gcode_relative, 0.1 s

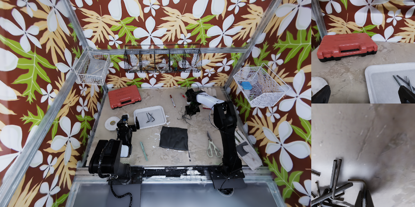R 423 -178 13, -1 0 -100, 4 -100 0, 3. L 345 289 125, 98 1 -18, 2 -100 3, 94. Camera -118 114 892, 61 -1 -79, -5 -100 -2

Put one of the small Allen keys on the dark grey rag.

T1 G91 G1 X-2.5 Y6.0 Z7.9 A0.4 B-0.7 C-0.4 S0.0
